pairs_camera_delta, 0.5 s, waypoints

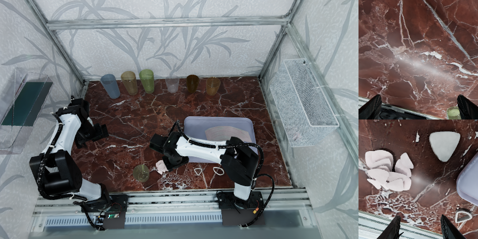R -15 212 913, 2 52 85, 90 -39 22, 51. L -387 104 917, 1 52 86, 89 -39 22, 94. Camera 963, -1 -51 -86

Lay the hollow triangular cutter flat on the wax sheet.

R: position x=+111 y=+21 z=+8 rotation rx=-0.3 ry=-4.4 rz=-8.0 grip=+1 | L: position x=+0 y=+0 z=+0 grip=+1
